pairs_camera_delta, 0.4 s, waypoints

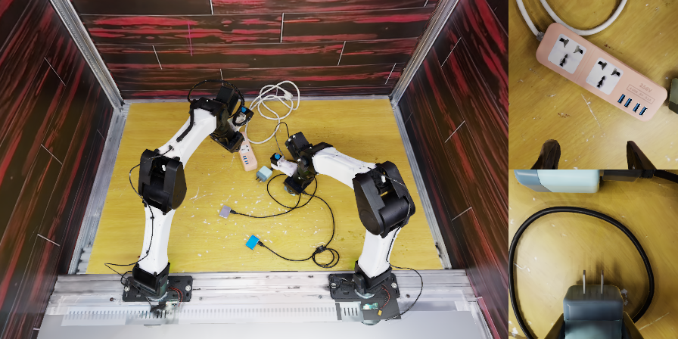R 136 59 1030, -16 41 90, 64 -66 41, 40. L -78 -86 1032, 17 31 93, 76 56 -33, 54. Camera 951, -1 -50 -86

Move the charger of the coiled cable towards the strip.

R: position x=-65 y=+6 z=-43 rotation rx=+3.1 ry=-1.4 rz=+0.7 grip=-40 | L: rotation rx=+0.1 ry=+0.0 rz=+0.1 grip=-1
